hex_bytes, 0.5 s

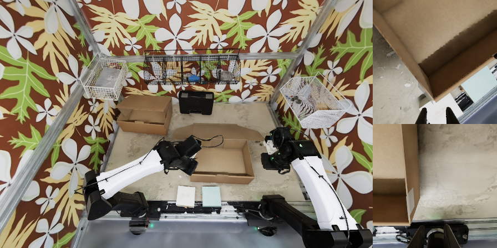R 351 694 264, 3 99 16, 100 -2 -5, 23. L -5 697 265, 29 94 17, 79 -14 -60, 23. Camera 878, -3 80 59, 100 4 0

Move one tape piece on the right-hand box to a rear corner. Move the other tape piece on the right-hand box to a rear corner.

8027FC8018058027F6BF07D07627D892C72D502BF1
